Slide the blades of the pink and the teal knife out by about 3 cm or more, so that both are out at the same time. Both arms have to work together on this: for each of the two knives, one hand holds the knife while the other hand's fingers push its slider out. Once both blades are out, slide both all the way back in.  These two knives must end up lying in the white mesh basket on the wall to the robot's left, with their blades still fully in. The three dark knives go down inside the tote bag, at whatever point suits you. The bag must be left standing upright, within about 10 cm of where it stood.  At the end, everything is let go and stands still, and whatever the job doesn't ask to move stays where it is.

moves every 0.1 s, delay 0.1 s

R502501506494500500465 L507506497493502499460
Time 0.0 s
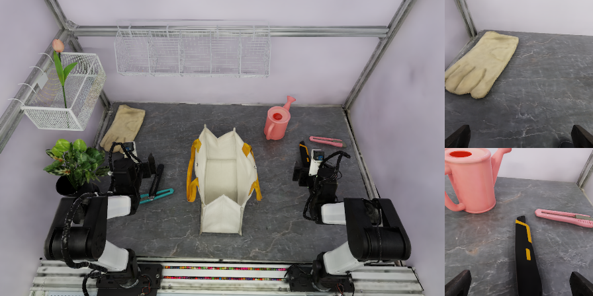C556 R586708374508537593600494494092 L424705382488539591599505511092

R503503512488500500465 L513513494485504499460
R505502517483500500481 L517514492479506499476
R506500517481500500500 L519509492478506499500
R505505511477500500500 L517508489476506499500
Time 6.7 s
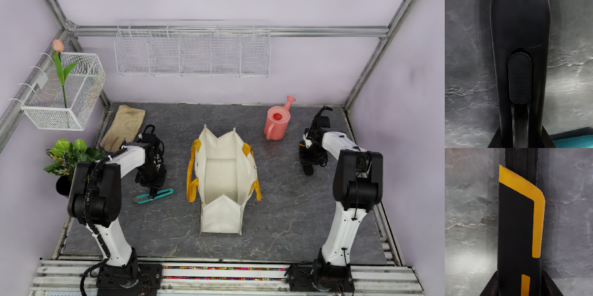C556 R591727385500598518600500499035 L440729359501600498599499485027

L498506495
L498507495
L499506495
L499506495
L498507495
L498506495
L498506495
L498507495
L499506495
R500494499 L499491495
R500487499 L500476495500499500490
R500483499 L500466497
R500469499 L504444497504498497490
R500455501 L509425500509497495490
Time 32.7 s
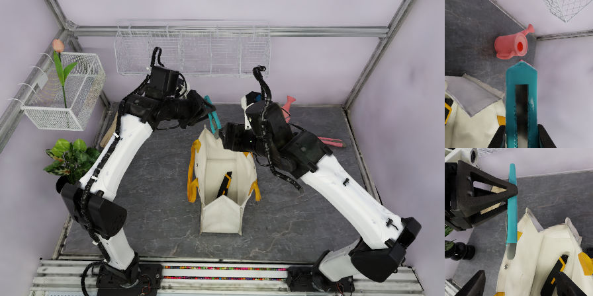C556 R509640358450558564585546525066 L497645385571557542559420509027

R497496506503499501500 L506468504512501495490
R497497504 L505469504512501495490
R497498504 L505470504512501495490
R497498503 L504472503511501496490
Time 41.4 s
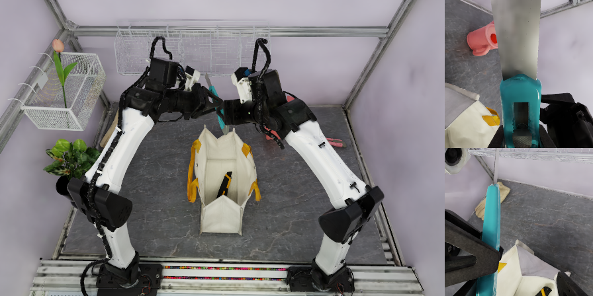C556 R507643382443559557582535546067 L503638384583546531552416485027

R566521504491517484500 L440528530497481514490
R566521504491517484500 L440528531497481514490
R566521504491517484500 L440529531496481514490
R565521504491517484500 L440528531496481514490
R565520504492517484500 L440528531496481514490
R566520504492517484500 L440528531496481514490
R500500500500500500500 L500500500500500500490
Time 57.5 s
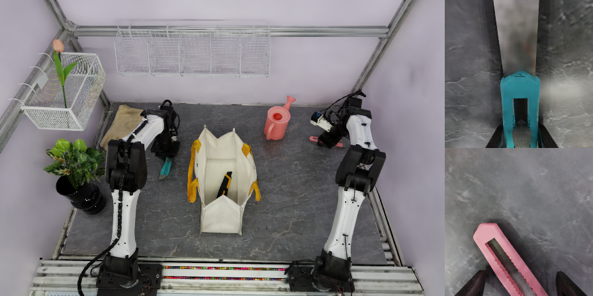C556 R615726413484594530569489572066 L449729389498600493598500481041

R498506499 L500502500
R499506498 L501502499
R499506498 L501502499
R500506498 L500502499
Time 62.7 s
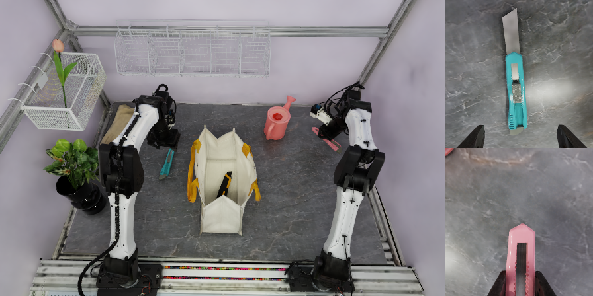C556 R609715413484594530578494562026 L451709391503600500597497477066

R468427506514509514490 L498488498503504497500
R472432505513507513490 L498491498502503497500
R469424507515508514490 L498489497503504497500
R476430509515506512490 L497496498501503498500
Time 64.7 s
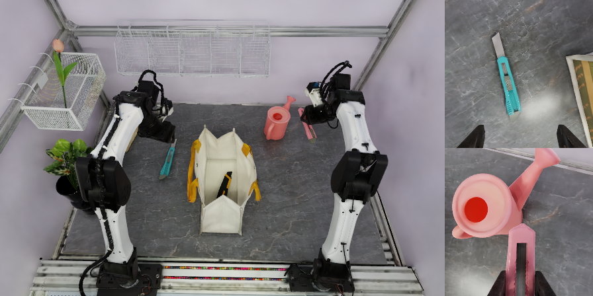C556 R583688412471584545594517528026 L452689389518597518592490461066

R466426499516507516490 L499490501507505496500
R470430500516505514490 L499493501506504497500
R466427499516506516490 L500487503508505496500
R465425500517507517490 L500486503509505495500
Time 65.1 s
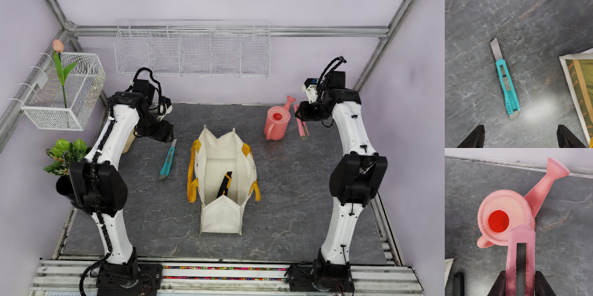C556 R576683412469581550595524521026 L452685388522595522590489458066

R473432499516505515490 L500492503506504496500
R469429499516506515490 L500490503507505496500
R466427499517507516490 L501487503509506496500
R473431498516506514490 L500491503507505496500
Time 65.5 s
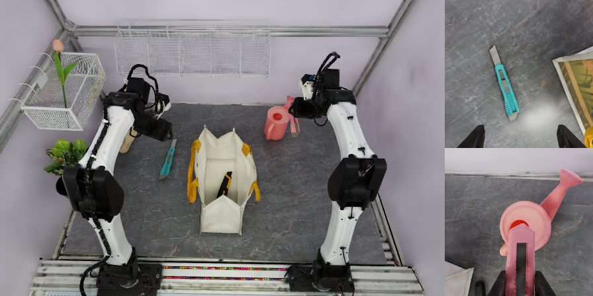C556 R569678412466577554594531514026 L453680387526593527588489454066

R469429497517506515490 L500488503508505496500
R468426498518508516490 L500485504509505495500
R476431498517507514490 L501491504507504496500
R471428497518507515490 L501488503508505496500
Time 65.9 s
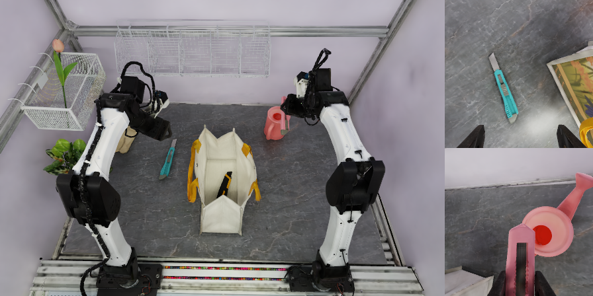C556 R560673412465573558592538507026 L453675386531589532586489450066

R469426497518508517490 L502486504509505496500
R476431496517506514490 L501491504507504496500
R472427496518507516490 L501488504509504496500
R469425495518508517490 L501486504509505495500
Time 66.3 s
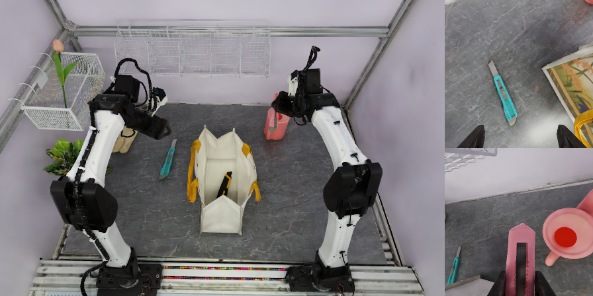C556 R551669412464569563589545502026 L454670385535586537584489446066

R477430494517507515490 L501490505508505496500
R472427493518507517490 L501487506509505496500
R471426492519508519490 L503485505510506495500
R479429494518507516490 L502490505508505496500
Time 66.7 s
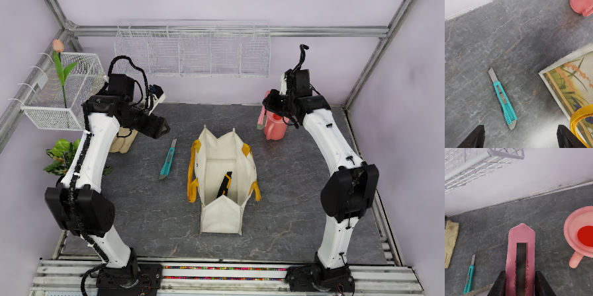C556 R543666412465564568586551496026 L454665385539582542581490443066

R474426493519507518490 L502486505509505495500
R484428495519505515490 L502492506507504497500
R479426494519506517490 L502489506508504496500
R485429493518504515490 L502494507506504497500
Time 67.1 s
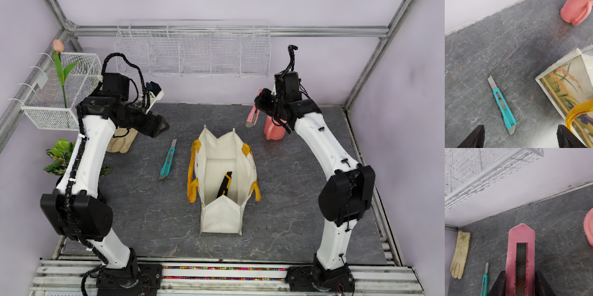C556 R535664412466560573581557491026 L455660384544578545579491440066

R477426492519505518490 L502489506508504496500
R485430492518504516490 L501493507507504497500
R478427491520505518490 L502488506509504496500
R485429491519504516490 L501491506507504497500
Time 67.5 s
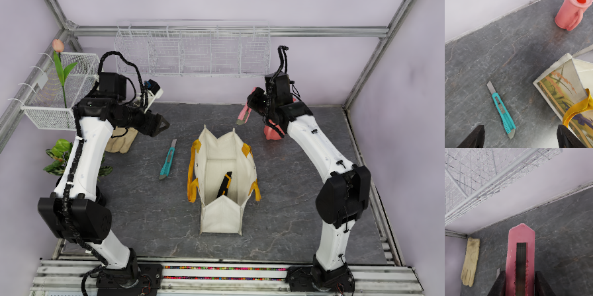C556 R529661412467555577577562489026 L455657384547574548577491437066

R479425491520505518490 L502488506508505496500
R486426491519504517490 L501492507507504497500
R493428492518502515490 L501494508506503498500
R487428491518503517490 L502489507508504497500
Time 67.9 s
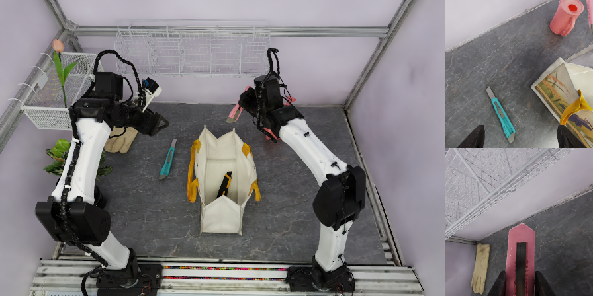C556 R522659411468549581573567488026 L456654383550571549575492435066

R478426490519505520490 L503484506510505496500
R480428489519504519490 L503486507509505496500
R473429488519504521490 L503483506510505496500
R474431490519506522490 L504482506511506496500
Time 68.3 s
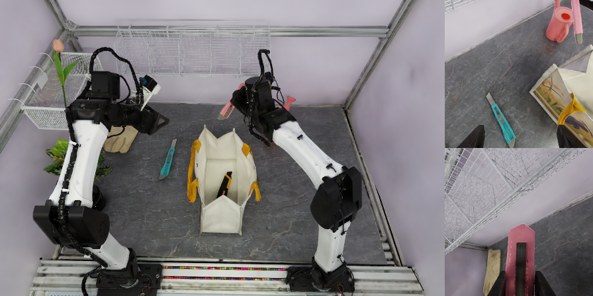C556 R515655410468542585568573489026 L457650383554567551573493432066

R470432489520508525490 L505479507513507495500
R466435488520508526490 L506477507514507495500
R464440487519508527490 L508477507514508495500
R470444488518508526490 L509480508513507495500
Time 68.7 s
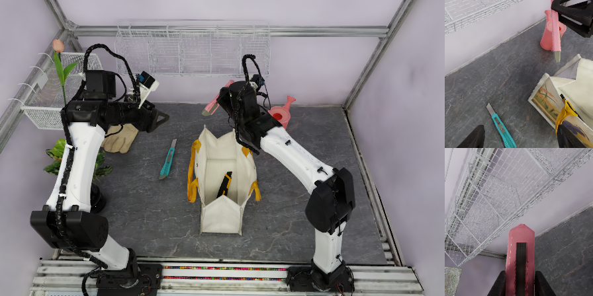C556 R503649408470530591558581492026 L458644382559560554570496429066

R482445491516507523490 L507487509510506496500
R489442491516506523490 L507491510509505497500
R493440491515505522490 L507494510508505498500
R493440490515504522490 L508496510507505498500
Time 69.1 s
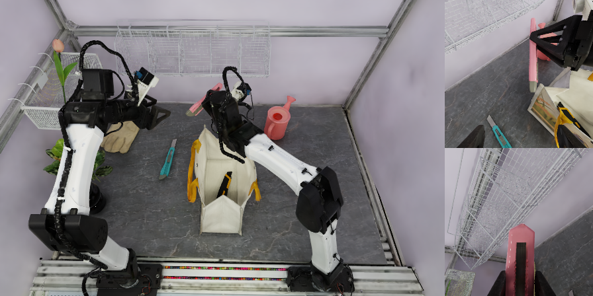C556 R494649406474521594549587494026 L460639383563554556567499426066

R491443489514502520490 L508496510507504498500
R492445489513501519490 L507497510506504498500
R496444491512500517490 L506499509505503498500
R501443492512500516490 L507500509505503498500
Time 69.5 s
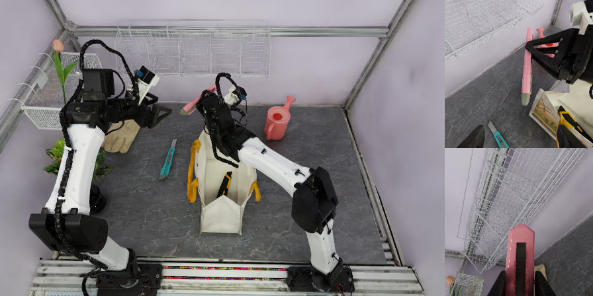C556 R490649405477516596543590495026 L462638384565551557565501424066

R503442493512499515490 L508502511504503499500
R504443493511498514490 L510502511504503499500
R503445493511498513490 L510502513504502499500
R502446493511497513490 L507503513503501499500
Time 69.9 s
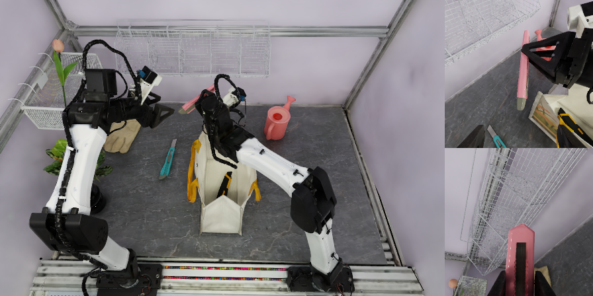C556 R490648405479514597541591496026 L464638384566549556564502423066

R502449493510497512490 L504504512
R503457492508498509490 L501506512
R503466492506498506490 L500506512
R503476493504498504490 L500506512
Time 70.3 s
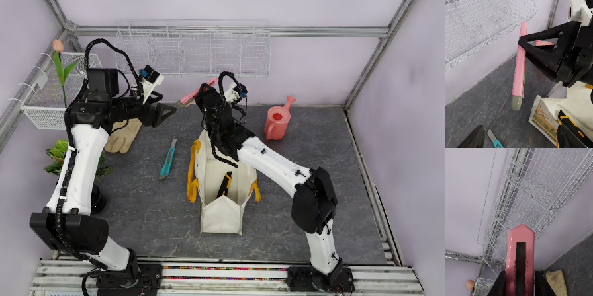C556 R490639405477506597534594502026 L465637384567548556563503422066

R501488496502498502490 L500507512
L500507511
R497509501 L500509509
R498511502498500498490 L500507506
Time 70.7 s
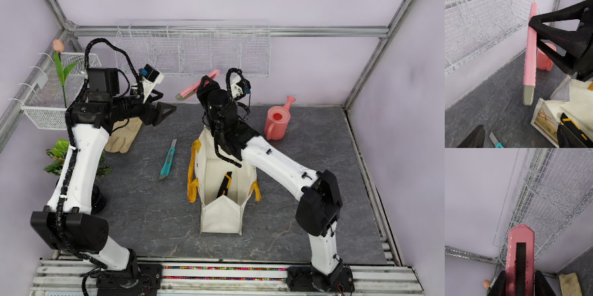C556 R491632403476500597529595507026 L465637386567547557563504423066

R498511502498500498490 L500504502
R498511502498500498490
R498511502498500498490
R499511502498500498490
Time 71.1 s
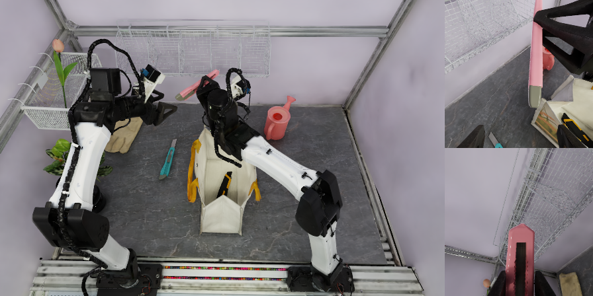C556 R491632403476500597529595507026 L465639387567547557563503423066

R499510502498501498490
R499510502498501498490
R499510502
R498509502
R498508502
R498507502
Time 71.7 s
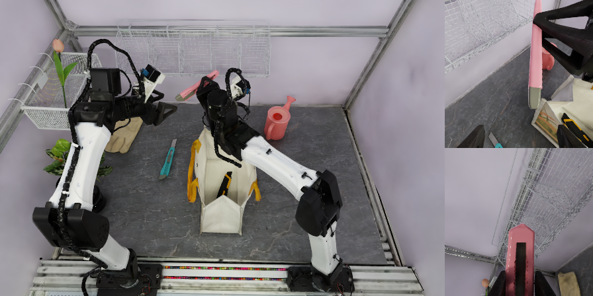C556 R491633403476501597530595506026 L465639387567547557563503423066

R499505501
hold
hold
R501498500
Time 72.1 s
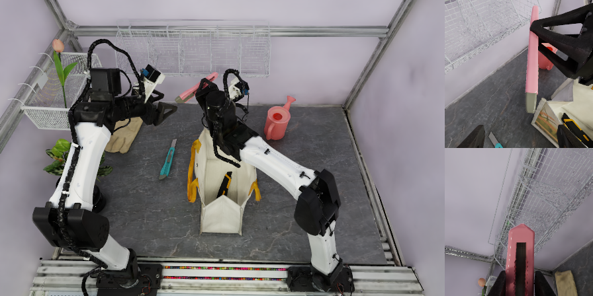C556 R490635404476503597531595505026 L465639387567547557563503423066

R502498500
R502498500
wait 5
L502501502501501500500
L505503505
L510506512501502500500
L514508519502503500500
L513509522502502500500
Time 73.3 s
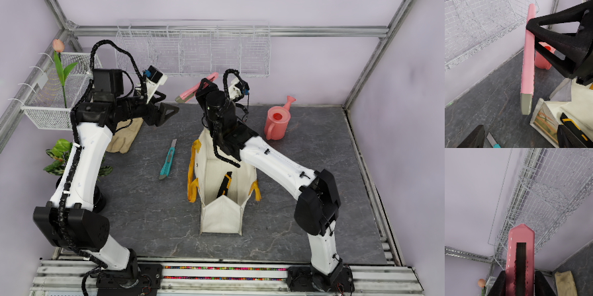C556 R490635404476503597531595505026 L467640387568548556562503422066

L510509523
L505502517
L501496513503500499500
L500494510504500499500
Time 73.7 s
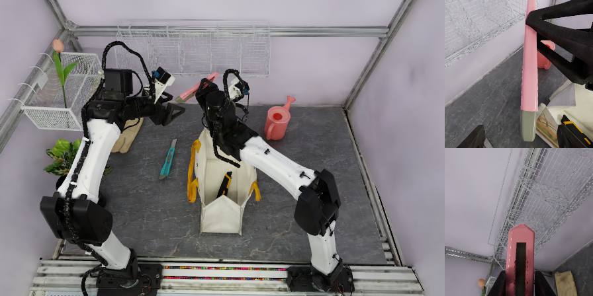C556 R490635404476503597531595505026 L471644390569549554561502420066

L500495510503500499500
L501496509503500499465
L500496509502500499465
L500497508502500499480
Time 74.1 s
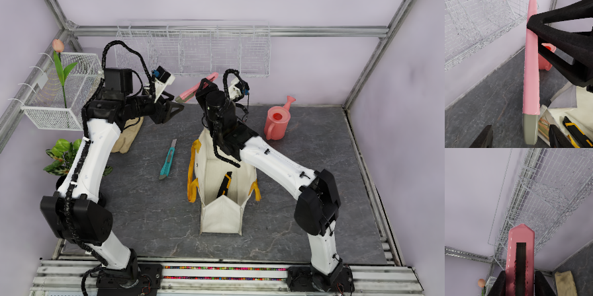C556 R490635404476503597531595505026 L471643391569548555561503421041

L500497505
L501498503
L500498502
L503497504
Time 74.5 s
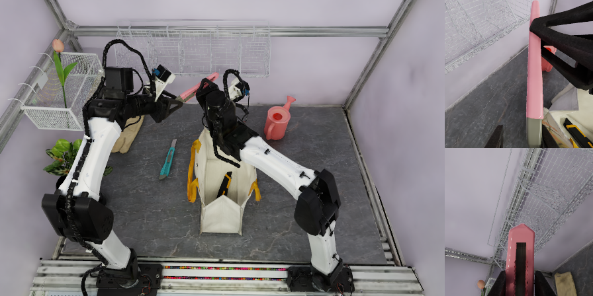C556 R491635404477503597531595505026 L471643392569547554560503420031

L505496506
L511494510
R497500498 L514493514
R497500498 L516493515
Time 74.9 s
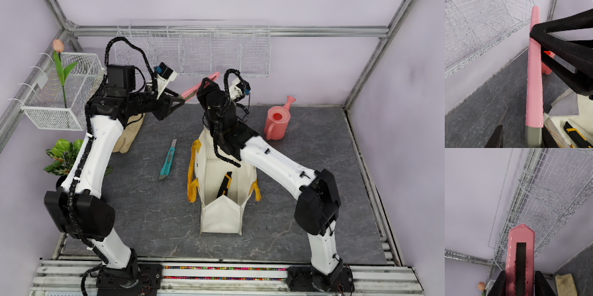C556 R492634404478502598531595505026 L473642394570546554560503420031

R494501496499497499490 L516494515
R488502493499495499490 L513494511
R484502490499494499490 L512493510
R482502489499493499490 L512492510
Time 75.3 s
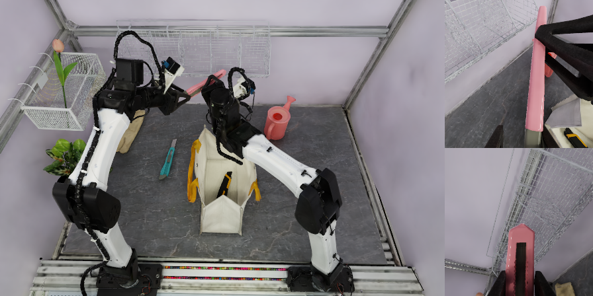C556 R496634407483501599530595504026 L477641397569548553560502420031

R482502489499493499490 L514491511504500500500
R481502489499492499490 L515491512505500500500
R479502488499491499490 L515490512505500499500
R477502487499490499490 L516489512506500499500
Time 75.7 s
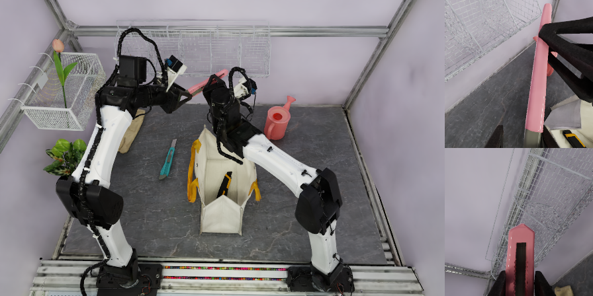C556 R498634407486501599531595503026 L478641398568551553561501421031

R475502486499490499490 L517488513506501499500
R479501488499491499490 L513490512506500499500
R492500496500496500490 L506495510504499500500
R504499503 L502499508503498500500
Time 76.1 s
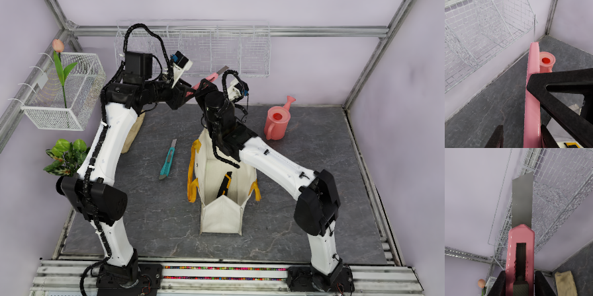C556 R490635403476503597531595505026 L483638400570548553560502420031

R507498505 L502499507
R507498504 L502499507
R507498504 L502499507503499501500
R507498504 L502500506
